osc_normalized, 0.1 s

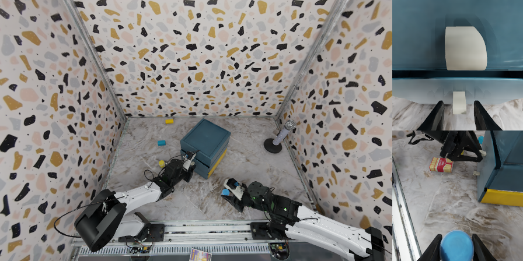R 132 -80 138, 42 72 -55, 86 -51 0, 34. L 289 78 109, 70 -51 -50, -59 -81 0, 38. Camera -121 67 885, 64 -2 -77, -1 -100 1

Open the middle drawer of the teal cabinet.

[0.000, 0.000, 0.000, 0.000, 0.000, 0.000, 0.36, 0.000, 0.000, 0.000, 0.000, 0.007, -0.003, 0.33]
